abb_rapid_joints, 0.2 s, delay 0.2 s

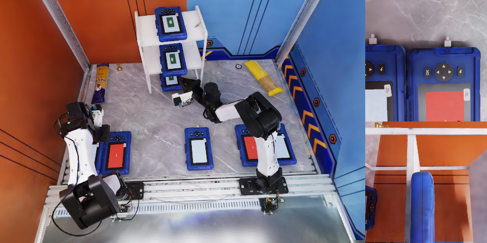R joints 33 120 60 61 -9 -89, 463 26 179, 75 67 2, -2 -2 100, 10. L joints 22 60 47 -57 9 22, 212 367 134, 36 0 -93, 1 -100 1, 42. Camera -179 48 912, 50 -2 -87, -4 -100 0
T_ROB_R: MoveAbsJ [33.0,120.1,60.4,60.8,-8.6,-89.4], vmax, fine, tool0;
T_ROB_R: g_MoveTo 9.8;
T_ROB_L: MoveAbsJ [22.5,59.6,47.2,-57.5,8.8,21.6], vmax, fine, tool0;
T_ROB_L: g_MoveTo 42.0;

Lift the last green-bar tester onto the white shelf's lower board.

T_ROB_R: MoveAbsJ [34.8,122.3,63.8,57.6,-5.9,-89.6], vmax, fine, tool0;
T_ROB_R: g_MoveTo 0.0;
T_ROB_L: g_MoveTo 41.4;
